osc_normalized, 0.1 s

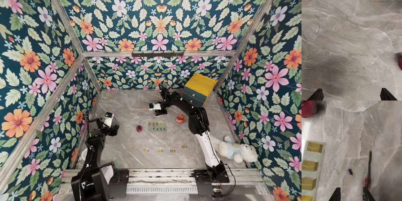R 432 20 61, -5 53 -85, 99 13 2, 27. L 295 329 125, 73 -20 -66, -26 -97 1, 70. Camera -113 62 906, 63 0 -78, 0 -100 -1

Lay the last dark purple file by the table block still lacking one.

[-0.007, 0.009, -0.015, 0.000, 0.000, 0.000, 0.43, 0.000, 0.000, 0.000, 0.000, 0.000, 0.000, -0.53]
